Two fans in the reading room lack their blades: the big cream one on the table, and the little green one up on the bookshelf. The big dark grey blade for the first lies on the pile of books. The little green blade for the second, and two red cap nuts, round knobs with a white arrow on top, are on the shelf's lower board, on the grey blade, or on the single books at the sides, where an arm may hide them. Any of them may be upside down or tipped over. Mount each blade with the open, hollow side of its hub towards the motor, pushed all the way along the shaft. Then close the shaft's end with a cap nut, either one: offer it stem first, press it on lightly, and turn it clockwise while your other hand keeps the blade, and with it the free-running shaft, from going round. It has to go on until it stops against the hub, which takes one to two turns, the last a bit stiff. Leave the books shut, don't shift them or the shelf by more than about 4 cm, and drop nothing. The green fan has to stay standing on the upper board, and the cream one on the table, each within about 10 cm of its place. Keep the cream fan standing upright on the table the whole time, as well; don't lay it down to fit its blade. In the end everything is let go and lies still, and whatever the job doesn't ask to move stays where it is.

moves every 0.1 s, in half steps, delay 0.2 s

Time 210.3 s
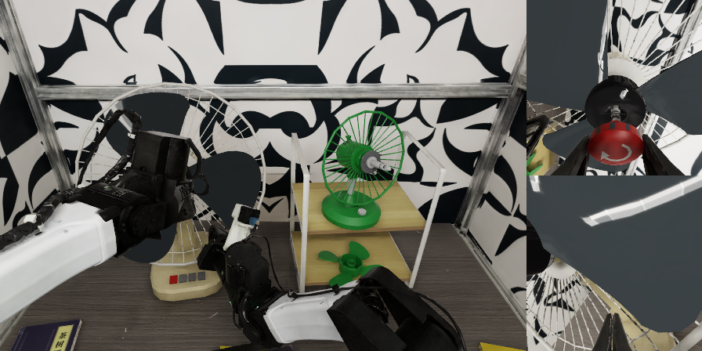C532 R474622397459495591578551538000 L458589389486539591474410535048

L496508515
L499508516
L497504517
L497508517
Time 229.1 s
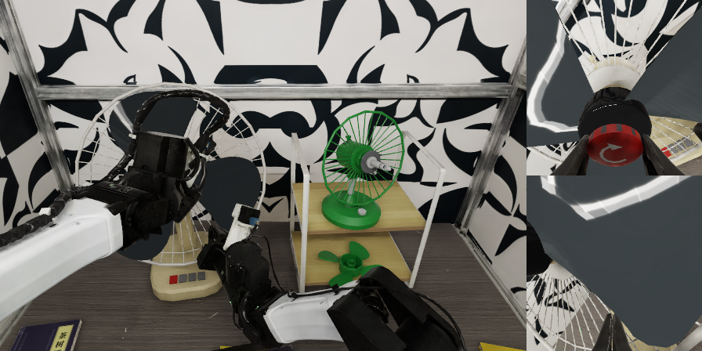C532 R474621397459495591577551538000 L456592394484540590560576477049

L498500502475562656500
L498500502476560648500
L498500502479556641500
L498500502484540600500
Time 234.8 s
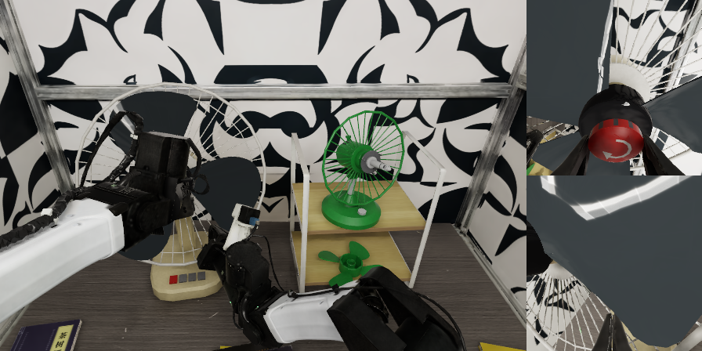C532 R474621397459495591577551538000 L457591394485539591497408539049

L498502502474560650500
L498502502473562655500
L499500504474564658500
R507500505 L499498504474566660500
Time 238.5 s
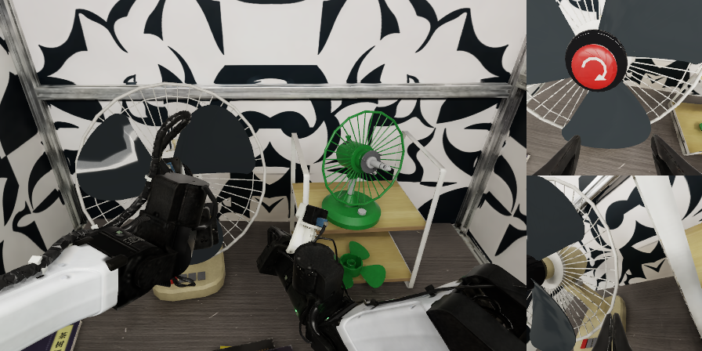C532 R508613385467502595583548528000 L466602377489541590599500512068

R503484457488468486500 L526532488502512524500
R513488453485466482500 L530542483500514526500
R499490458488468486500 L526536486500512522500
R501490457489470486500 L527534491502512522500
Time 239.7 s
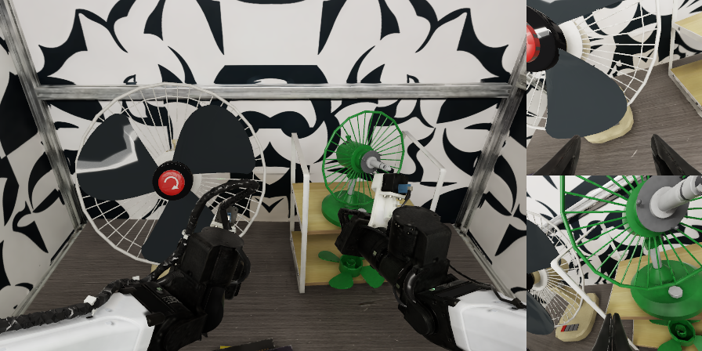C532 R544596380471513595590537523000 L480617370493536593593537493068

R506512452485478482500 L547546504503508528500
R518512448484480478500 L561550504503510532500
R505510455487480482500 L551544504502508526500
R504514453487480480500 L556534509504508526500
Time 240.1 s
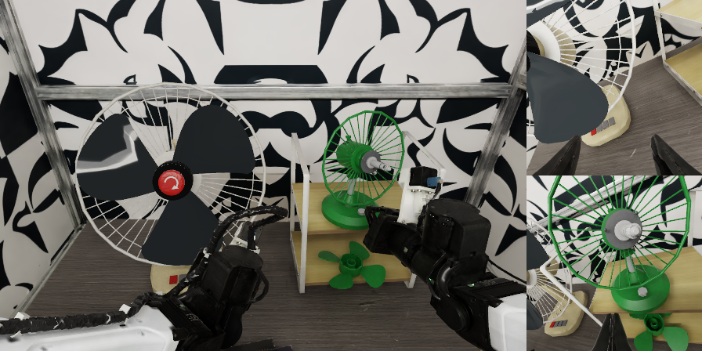C532 R553594377475516595593531519000 L486623370493534594587548489068

R506522452484482478500 L565522514508508523500
R520522448482486475500 L582526515509510527500
R507520454485484480500 L567526511506508521500
R497524456485484480500 L568528509506508523500
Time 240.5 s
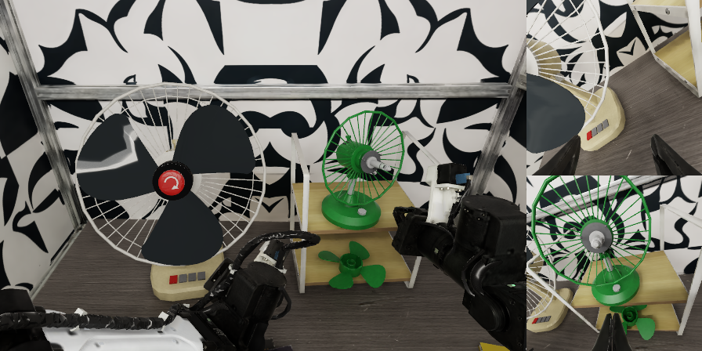C532 R565592373483521596597522513000 L495627370494531595579560485068

R493530459484484478500 L572526508506508525500
R503532457482486477500 L591532509507510527500
R494528464485486482500 L572532504504508522500
R475526474488482490500 L569536503504508524500
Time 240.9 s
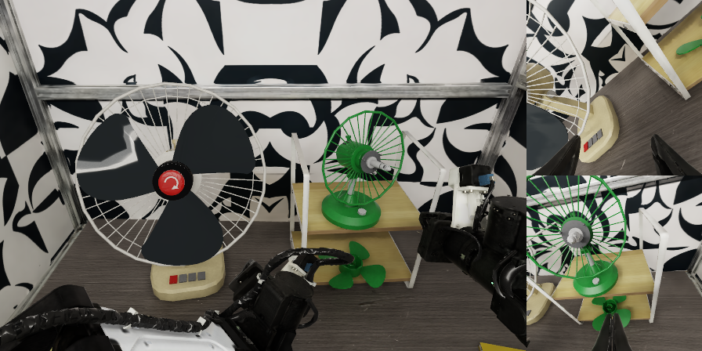C532 R573592368490526596599511507000 L506630371496527596569570483068

R457526483489478496500 L569536503504508526500
R453526487490476500500 L586540504507510529500
R449520488490476502500 L573538498504508524500
R449518488490476504500 L572540494502510524500
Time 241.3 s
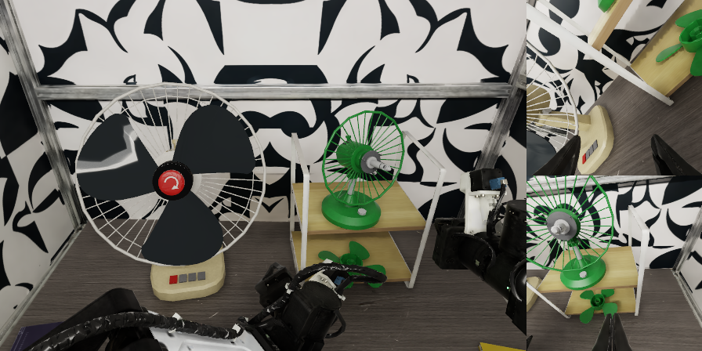C532 R576593367493528596600506505000 L516634372498524597559578482068

R456516489492480503500 L572540494502510526500
R462510492496482503500 L586544494505512528500
R475502494498488502500 L570546493502510524500
R487500496500492502500 L569552487502510526500
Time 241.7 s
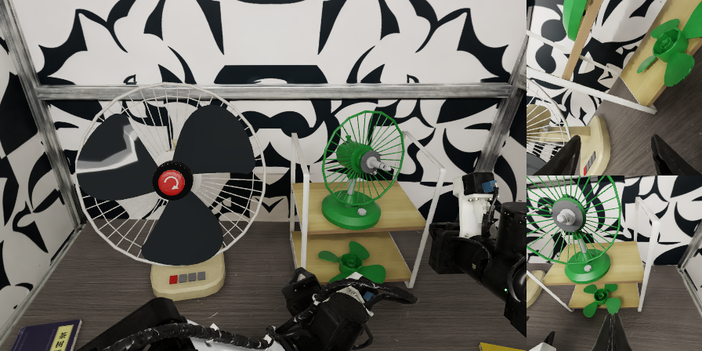C532 R572596366488532594599507511000 L528637371501521598548585481068

R494496499 L565550489503508528500
R498496500 L569546491504510526500
L565548487502510524500
R502498502 L543542489501506518500
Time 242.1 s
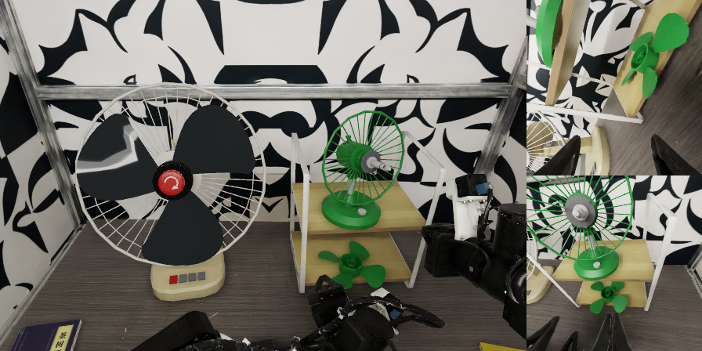C532 R570596365484532593599508515000 L538641369504519598536591480068

R502498502 L527538506500504510500
R502498502 L517538517499502506500
R502498502 L514540524
R502496502 L516542522
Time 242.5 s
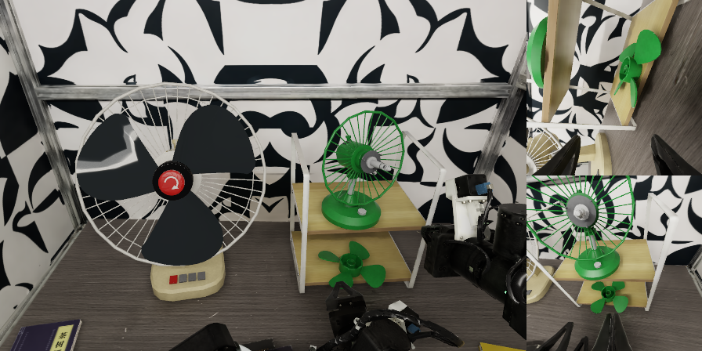C532 R570596365483532593599508515000 L543643368506518598529594481068

R502496502 L510542523
R502496502 L510542523496502503500
R502496502 L512540522
R502496502 L514542522
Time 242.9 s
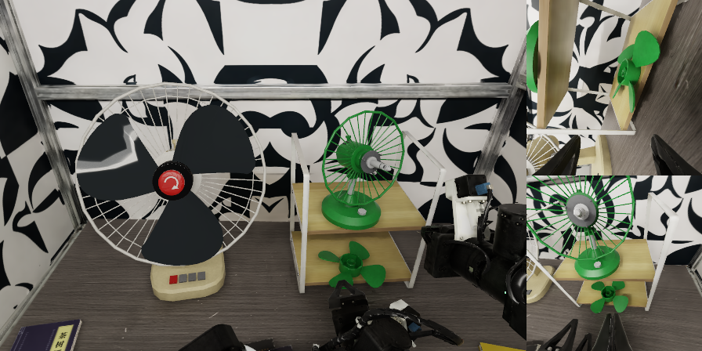C532 R570596365483532593599508515000 L544645371505518598528594481068

R502496502 L513540516
R502496502 L512540510496504501500
L509538507496504501500
L511536504496504501500
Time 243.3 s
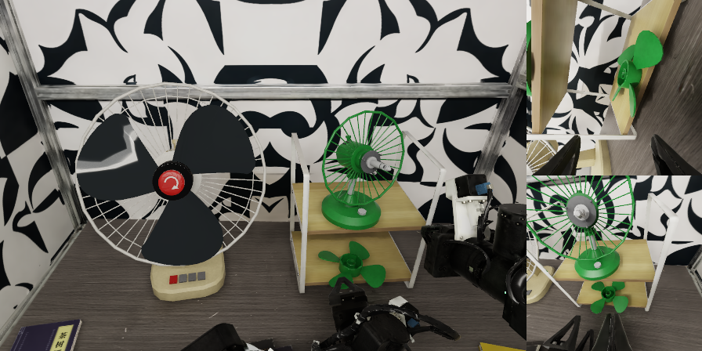C532 R570596365483532593599508515000 L544646373505518598527594482068

L511536504
L509536505
L507532505
L503520504
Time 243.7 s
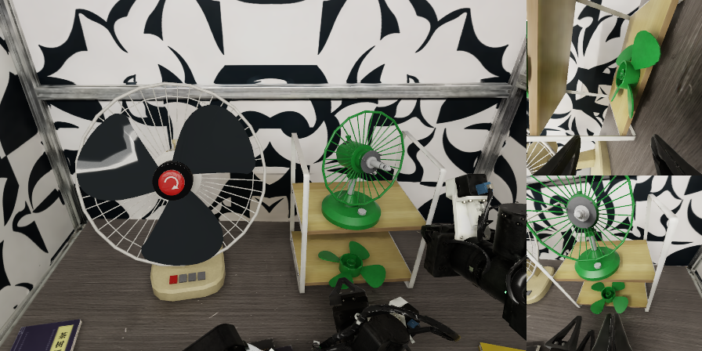C532 R570596365483531593599508515000 L545649373506519598526595480068

L503504504
L502494502
L502494500
hold
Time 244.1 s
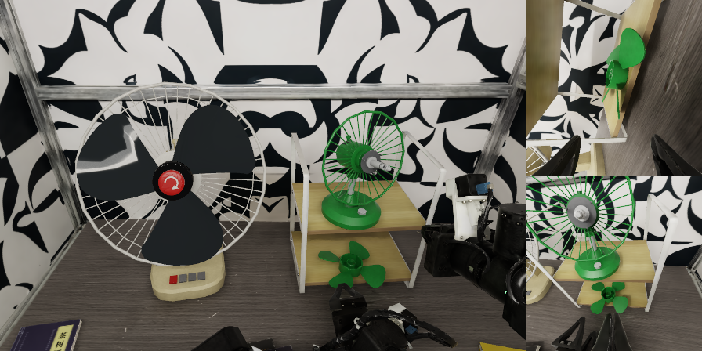C532 R570596365483531593599508515000 L545651374507519598526594480068

hold
hold
L498502511496500501460
L495506521492500499460
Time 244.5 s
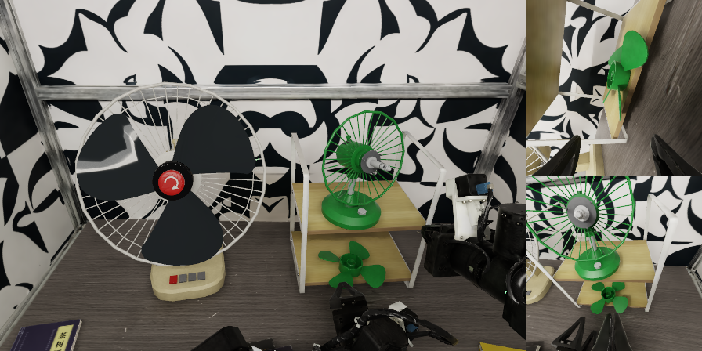C532 R570596365483531593599508515000 L546650374507519598527594480068

L497512529492500499470
L495520529492500499491
L496530523492500503495
L497534509491502506500
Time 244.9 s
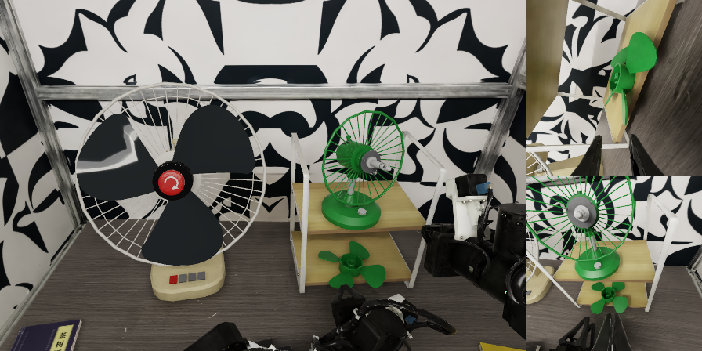C532 R570596365483531593599508515000 L545648378507520598531593479022

L499530506493502507500
L501524508495502505500
L500522514
L499524516
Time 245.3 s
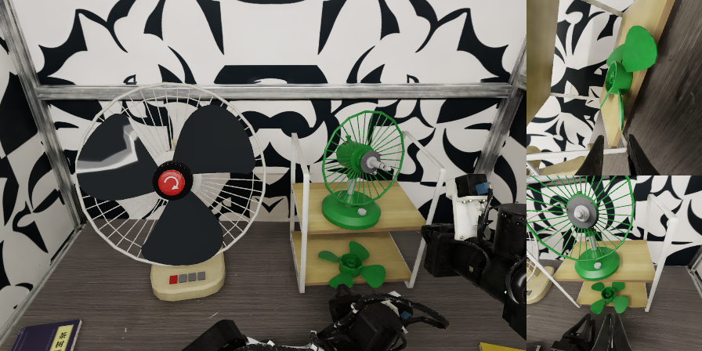C532 R570596365483531593599508515000 L545651379507523597530592476021

L496522513497500505500
L497518507497500507500
L498514500
L500512500
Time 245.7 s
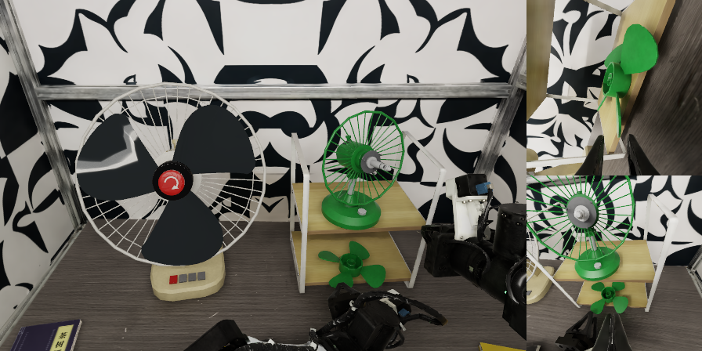C532 R570596365483531593599508515000 L545653381507523597530592476021

L500512498
L500512498
L498512498
L500510498
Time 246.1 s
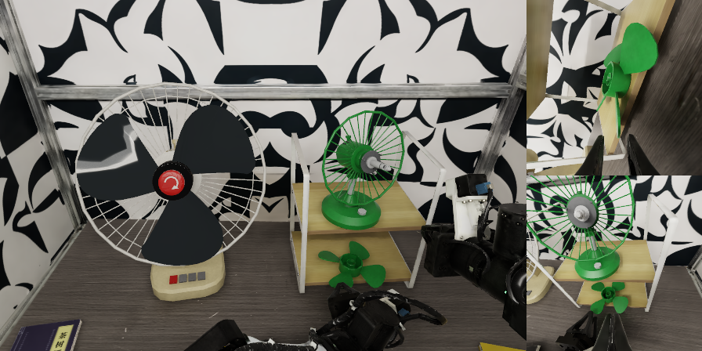C532 R570596365483531593599508515000 L545653381507523597530592476021

L500506500
hold
hold
hold
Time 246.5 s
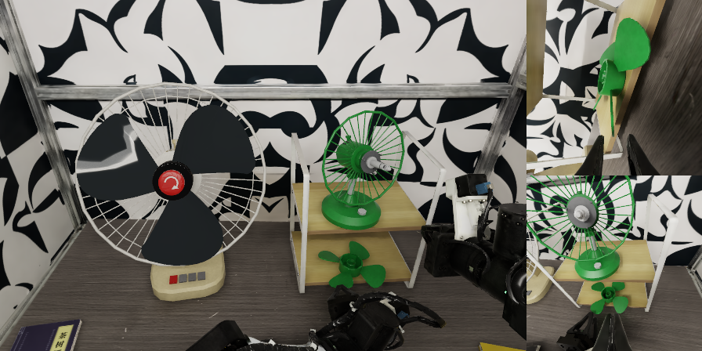C532 R570596365483531593599508515000 L545655381507524597528593475021

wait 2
L501498504
L502498510
L502500514
L501504516
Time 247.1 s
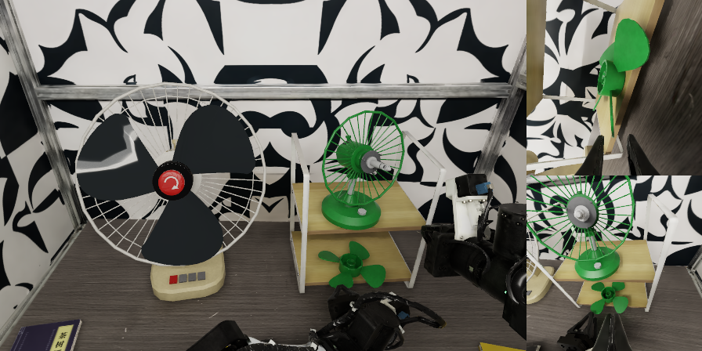C532 R570596365483531593599508515000 L546654382507524597528593475021

L499508516
L497510517
L499508516
L499506516
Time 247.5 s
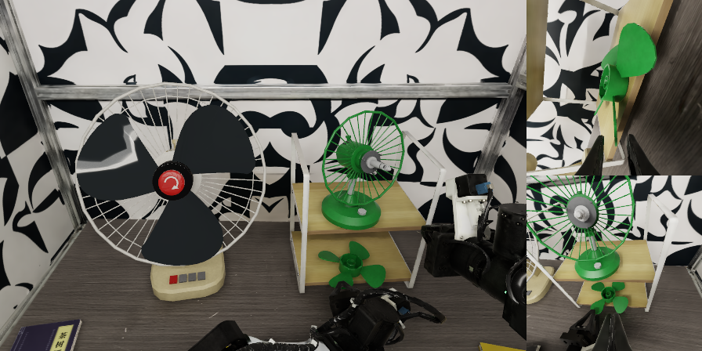C532 R570596365483531593599508515000 L546654384507524597529593475021

L501506516
L501506516
L500506510
L497506507
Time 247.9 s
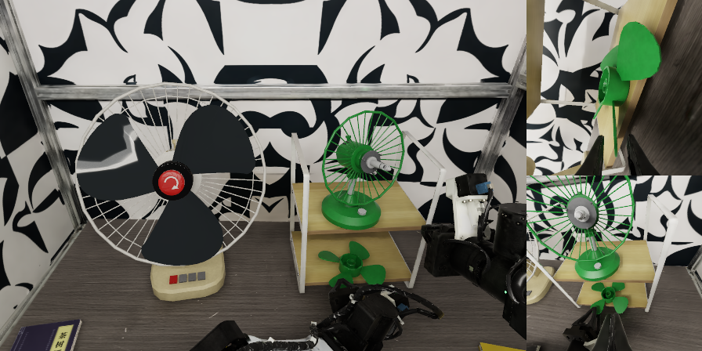C532 R570595365483531594599508515000 L547655386507524597529593475021

L496504503
L496504503
L496502503
L496502503
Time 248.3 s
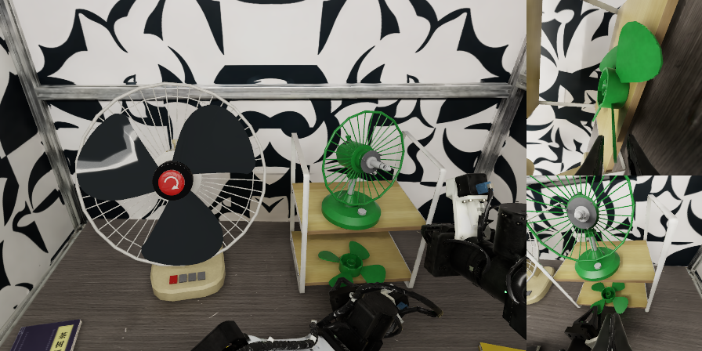C532 R570595365483531594599508515000 L547655387507524597528593475021

L496502503
hold
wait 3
R500502500500500500540 L500502498500500500479
R500500500500500500540 L500502498500500500479
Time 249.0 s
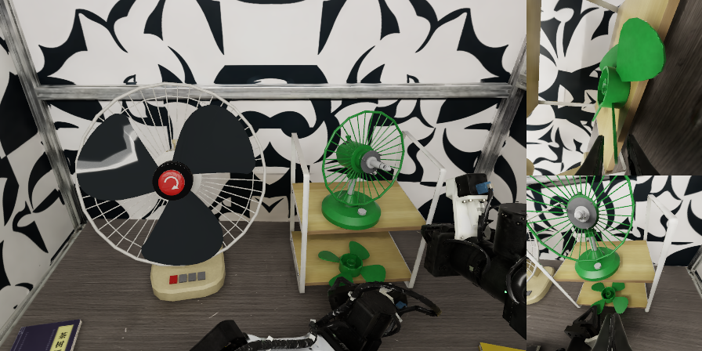C532 R570595365483531594599508515000 L546655387507524597528593475021

R500500500500500500540 L500502498500500500493
R500500500500500500540 L501508496
R500502500500500500540 L501508496
R500502500500500500522 L501508496
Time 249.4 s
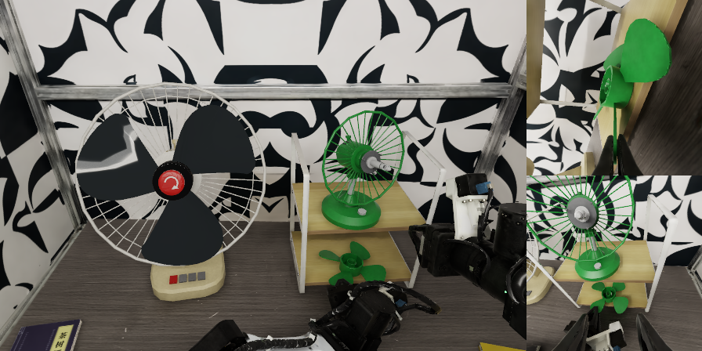C532 R570595365483531594599508515066 L546654388507523597529592476002

R500502500500500500506 L499508496
L498508498
L498508498
L498508498
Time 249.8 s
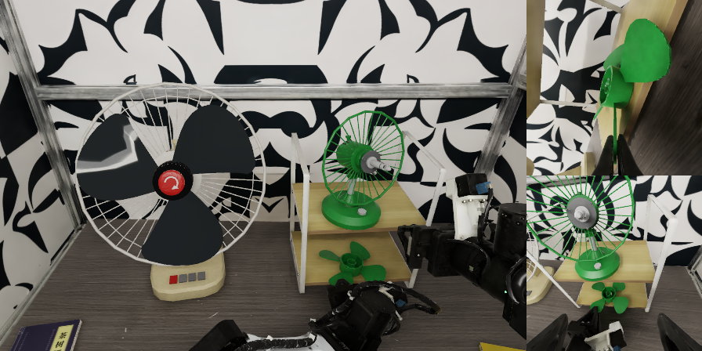C532 R570595365483531594599508515087 L546654388507523597530592476002

L498508498
L498508498
L498490486
L498470474
L494458450
L492446428
L497440423
L509432417501506494499
L515424418502512486499
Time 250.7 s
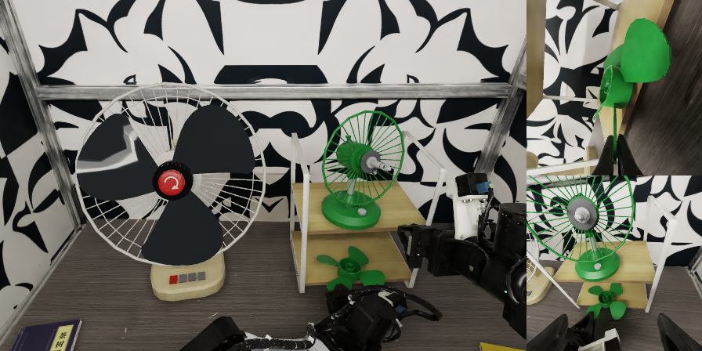C532 R570595365483531594599508515087 L544653380506526596526593473002

L516418422503514479499
L516412422501522467499
L516406424498528454499
L502400439496530440499
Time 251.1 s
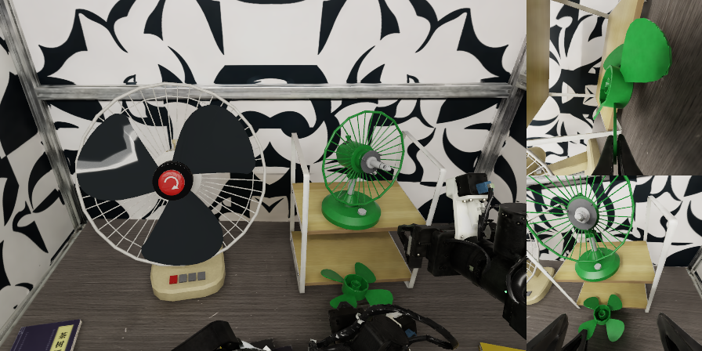C532 R570595365483531594599508515087 L544652367512531594521592467002

L494396454494528428499
R493504497500498502500 L483394472494522418498
R489504496501496504500 L477390486494518412498
R470510489505484507500 L466388502493512408498
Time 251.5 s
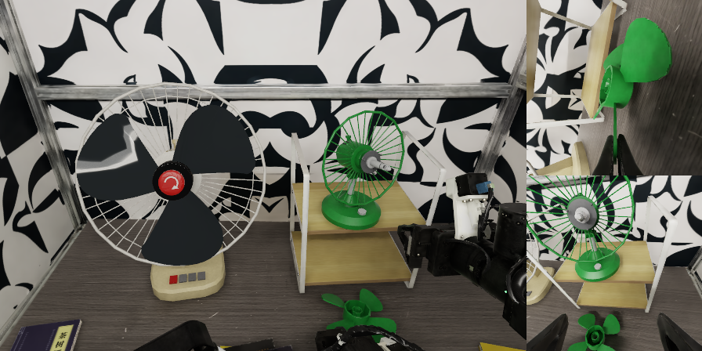C532 R570595365483531594599507515087 L538655354529540587525584453002

R452516482510474513500 L460386513493508408498
R435516474513464518500 L462384512493506406498
R424506470518460521500 L455394511492504412498
R420494469522456523500 L459392509492504412498
